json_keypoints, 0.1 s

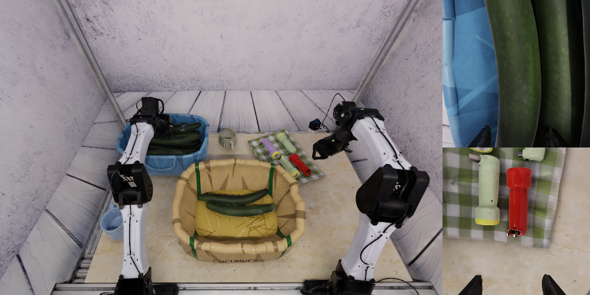R 437 -345 175, 23 11 -97, 42 -91 -1, 48. L 640 291 149, 66 -18 -73, -74 3 -67, 44. Camera -70 61 803, 66 -1 -75, -3 -100 -1
{"right": {"points": [410.1, -358.9, 291.2, 422.8, -314.6, 175.3, 451.7, -376.3, 174.8]}, "left": {"points": [561.0, 312.6, 236.5, 616.3, 292.1, 127.2, 663.7, 290.2, 170.4]}}

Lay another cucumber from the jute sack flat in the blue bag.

{"right": {"points": [410.1, -358.9, 291.2, 422.9, -314.7, 175.3, 451.7, -376.2, 174.8]}, "left": {"points": [546.5, 313.0, 255.4, 599.5, 293.1, 144.8, 647.9, 291.5, 186.9]}}
